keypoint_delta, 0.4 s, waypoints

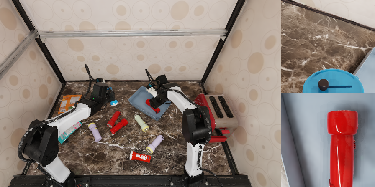R 97 778 567, -25 92 29, 76 0 65, 56. L -187 705 587, 14 57 81, 94 -34 8, 36. Camera 885, 0 77 64, 100 0 0

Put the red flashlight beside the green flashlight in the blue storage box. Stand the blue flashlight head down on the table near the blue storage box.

R493470433496500484492500504 L507517545474457525498435535
